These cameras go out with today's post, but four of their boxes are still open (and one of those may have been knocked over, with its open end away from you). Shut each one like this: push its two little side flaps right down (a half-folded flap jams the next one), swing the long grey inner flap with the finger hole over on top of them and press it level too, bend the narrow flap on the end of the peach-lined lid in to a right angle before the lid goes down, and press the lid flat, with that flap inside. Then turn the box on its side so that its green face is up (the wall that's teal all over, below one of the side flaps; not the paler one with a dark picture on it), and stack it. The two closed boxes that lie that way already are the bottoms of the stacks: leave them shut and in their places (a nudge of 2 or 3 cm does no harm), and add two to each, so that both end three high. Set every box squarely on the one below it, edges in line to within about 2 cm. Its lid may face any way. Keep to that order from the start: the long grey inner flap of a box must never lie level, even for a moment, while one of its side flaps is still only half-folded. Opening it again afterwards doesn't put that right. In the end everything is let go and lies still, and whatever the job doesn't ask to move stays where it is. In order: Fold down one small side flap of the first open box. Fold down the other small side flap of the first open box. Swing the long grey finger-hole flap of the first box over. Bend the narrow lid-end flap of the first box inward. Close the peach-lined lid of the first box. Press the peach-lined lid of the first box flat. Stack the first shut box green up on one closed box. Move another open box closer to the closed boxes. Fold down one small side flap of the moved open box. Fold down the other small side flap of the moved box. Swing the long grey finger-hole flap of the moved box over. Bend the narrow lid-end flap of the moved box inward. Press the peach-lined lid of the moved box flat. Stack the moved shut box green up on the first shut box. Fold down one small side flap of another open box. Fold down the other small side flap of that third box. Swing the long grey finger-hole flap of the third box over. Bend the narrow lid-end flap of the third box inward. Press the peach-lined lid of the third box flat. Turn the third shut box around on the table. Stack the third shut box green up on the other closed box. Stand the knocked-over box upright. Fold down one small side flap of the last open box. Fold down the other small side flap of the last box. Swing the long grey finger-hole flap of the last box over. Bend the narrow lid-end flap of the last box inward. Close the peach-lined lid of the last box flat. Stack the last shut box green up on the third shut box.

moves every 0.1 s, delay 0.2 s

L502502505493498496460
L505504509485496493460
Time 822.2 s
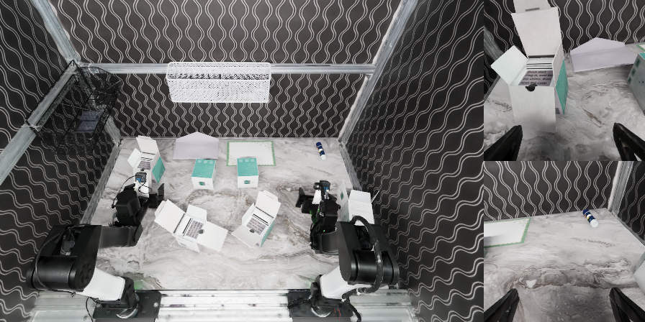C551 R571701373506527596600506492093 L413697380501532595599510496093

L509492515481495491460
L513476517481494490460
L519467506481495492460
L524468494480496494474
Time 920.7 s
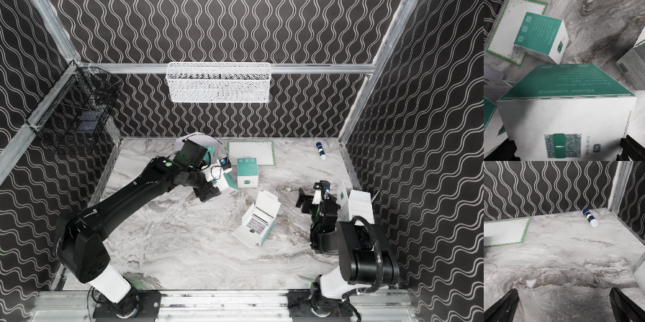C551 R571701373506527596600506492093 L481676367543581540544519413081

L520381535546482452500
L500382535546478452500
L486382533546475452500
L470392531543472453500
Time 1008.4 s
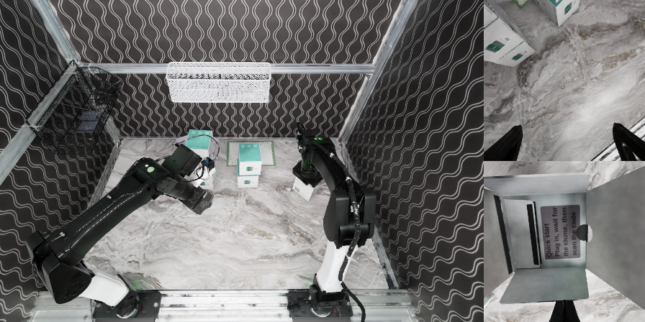C551 R567694379518597516565500424000 L468669348526592531577500436092

R508521512501497500500
R504525507500497500500
R502521503
R500518500
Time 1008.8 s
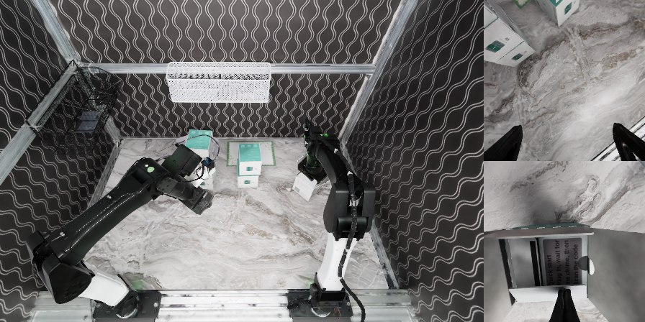C551 R572697383518597516566500425000 L468669348526592531577500436092

R499512500
R499508499499498500500
R499501496498498500500
R499493493496498500500
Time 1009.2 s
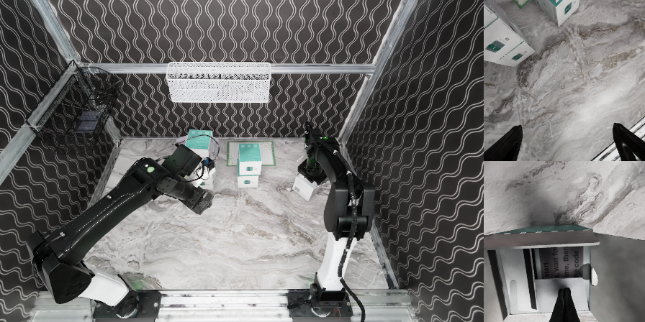C551 R573699383518597515566499425000 L468669348526592531577500436092

R502471492495498500500
R505450493494497500500
R518448505496497500500
R530457512495496500500
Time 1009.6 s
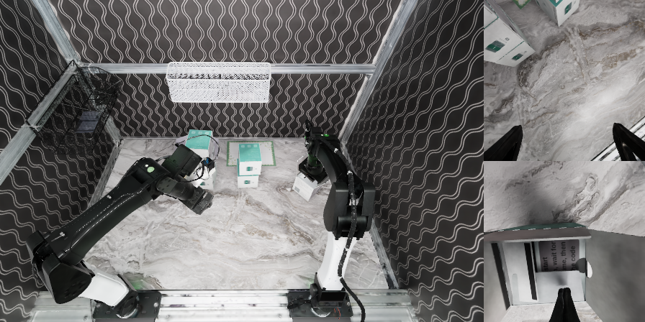C551 R573694383518597514566499425000 L468669348526592531577500436092

R533487515493496500500
R530509517493496500500
R524521516494495501500
R513515511497495501500
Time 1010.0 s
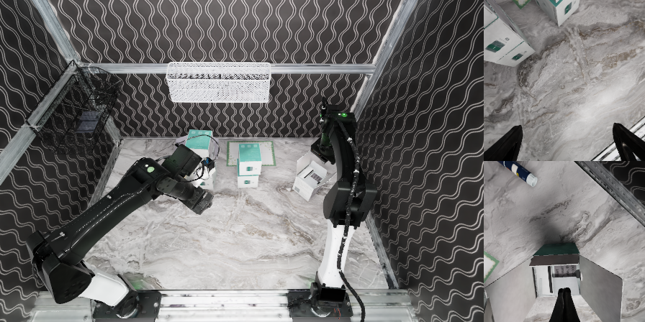C551 R583680392519597518565501424000 L468669348526592531577500436092

R510517514501496500500
R509523517503497500500
R511530523505497499500
R506526516505498499500
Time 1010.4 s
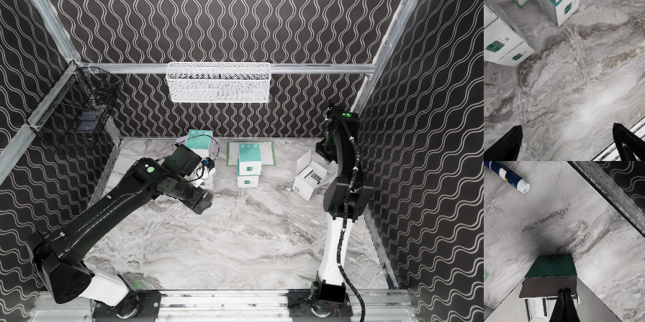C551 R588686396518597514566499425000 L468669348526592531577500436092

R501521509505499499500
R490508498503499499500
R482489493505499499500
R479472490507499499500
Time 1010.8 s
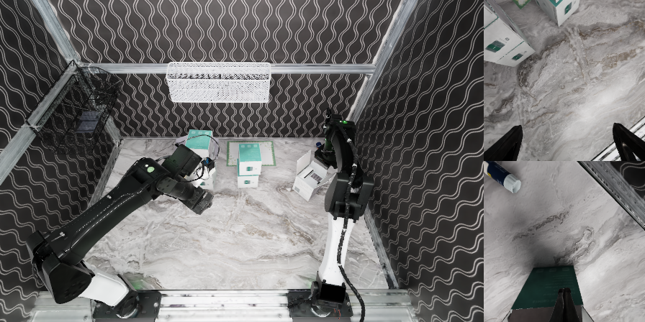C551 R590698397518598511565497424000 L468669348526592531577500436092

R475467487507499498500
R473483487508499498500
R474501486508500498500
R482513491506500498500
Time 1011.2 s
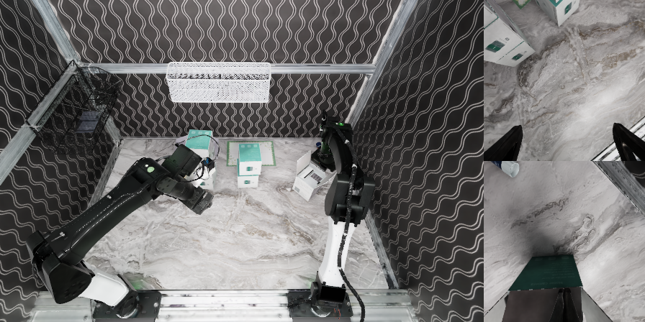C551 R585695393517598513566498425000 L468669348526592531577500436092

R490513500506500498500
R498507507506500498500
R499507506505499498500
R499506505504499498500
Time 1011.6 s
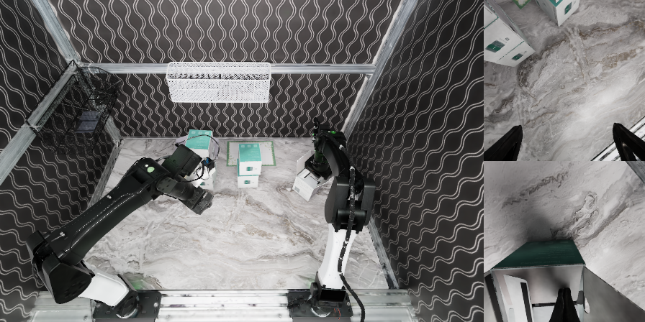C551 R579699387517598512566498425000 L468669348526592531577500436092

R499505504503499498500
R499499501501499499500
R498492497499499499500
R496472495500499497500
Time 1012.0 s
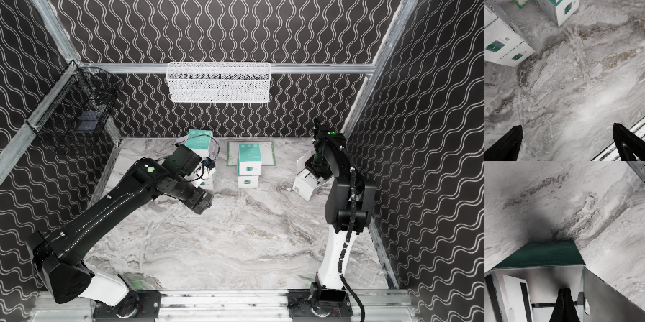C551 R579700387517598513566499425000 L468669348526592531577500436092

R495452492502500495500
R487451488509501490500
R479458481514501485500
R479472477513500486500
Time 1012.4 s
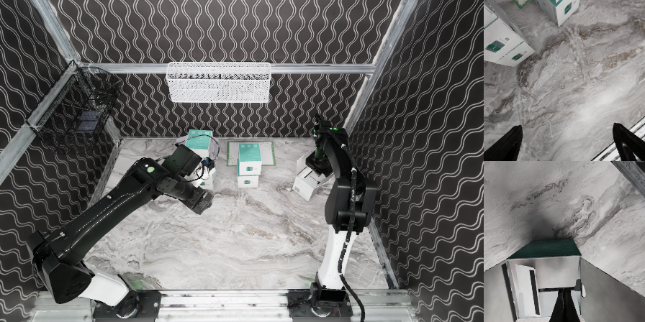C551 R579693388519597515565499424000 L468669348526592531577500436092

R486479486512500489500
R496488495510501492500
R500495497507501494500
R499496496506500495500
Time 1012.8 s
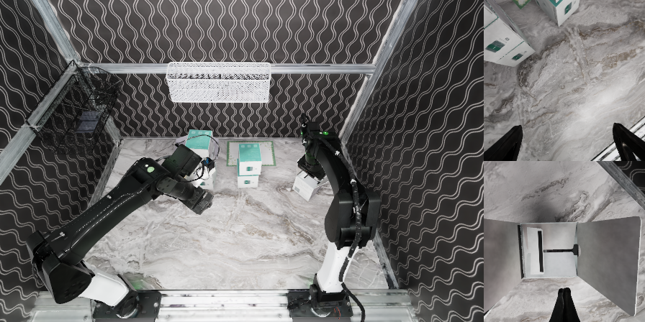C551 R571685380527594523567498426000 L468669348526592531577500436092

R496492496507499495500
R494489496508499495500
R494490495507499495500
R497490497507499496500
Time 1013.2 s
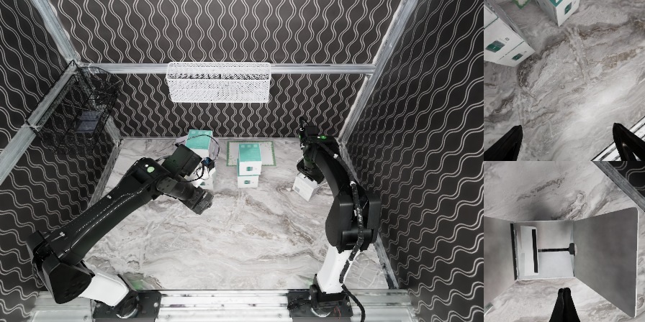C551 R571687378530592523567497426000 L468669348526592531577500436092

R499491499506500496500
R501492500505500497500
R501492501505500497500
R500492501505500497500
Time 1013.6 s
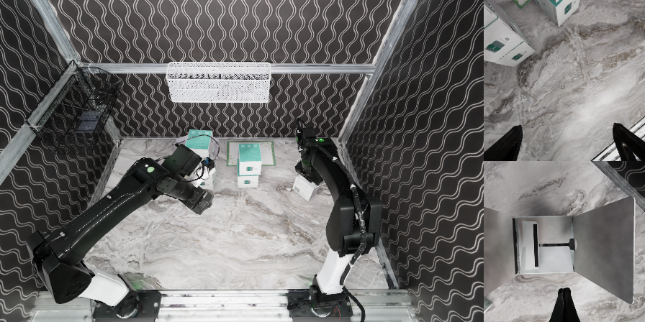C551 R569686377531592525567497426000 L468669348526592531577500436092

R500492501505500497500
R500493500504500498500
R501494500503500499500
R501498500
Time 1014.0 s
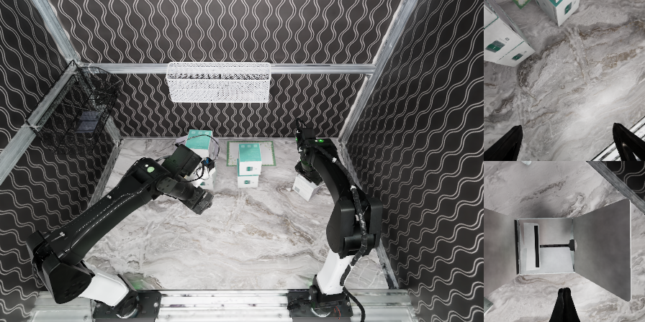C551 R569685377533590527567498426000 L468669348526592531577500436092

hold
hold
hold
hold
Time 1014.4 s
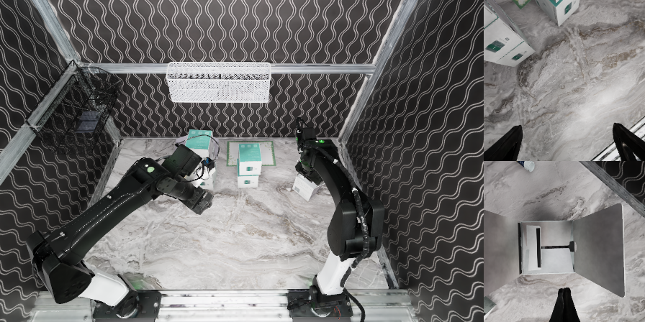C551 R570684377534589529567499426000 L468669348526592531577500436092

R498497494505500494500
R495494487511500488500
R497489478517500483500
R502482477522501480500
R511480479524502479500
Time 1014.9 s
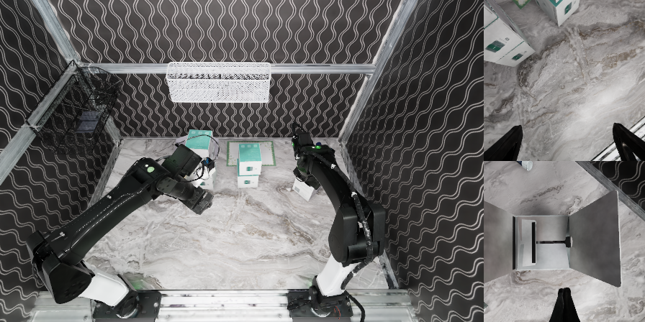C551 R568686373539586533568497427000 L468669348526592531577500436092

R516482482524502479500
R518487488522502480500
R518490493521502480500
R516495501521501481500
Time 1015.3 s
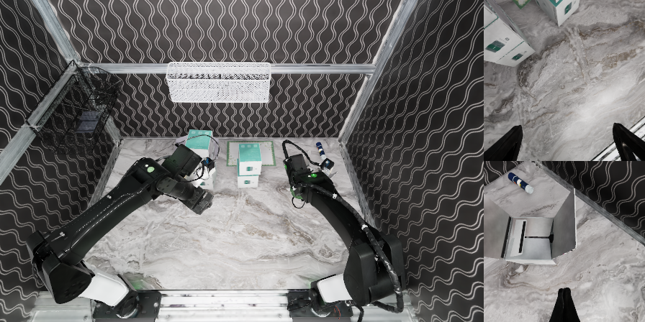C551 R569683362553569549569498428000 L468669348526592531577500436092

R515500505521501482500
R513508510519500484500
R512513515518500486500
R514514524511498492500
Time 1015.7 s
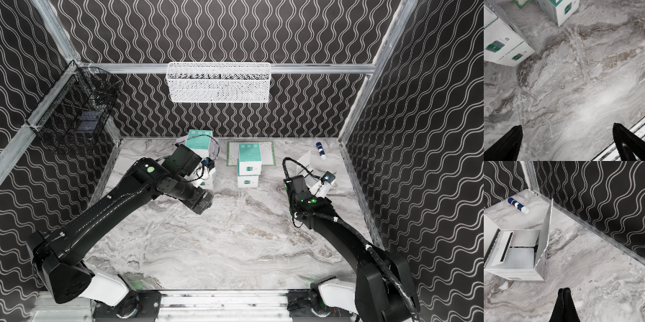C551 R574687358563550559569497428000 L468669348526592531577500436092

R519515532505498498500
R516507531502498501500
R515499533501497501500
R516490536501497501500
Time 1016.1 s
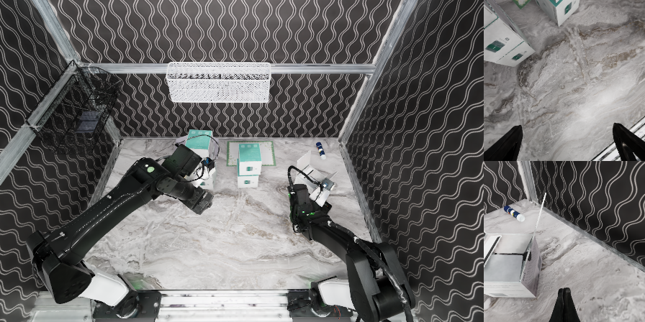C551 R580694362567541562569496427000 L468669348526592531577500436092

R499484537500499500500
R481480535499500500500
R467481534
R469484531498501500500
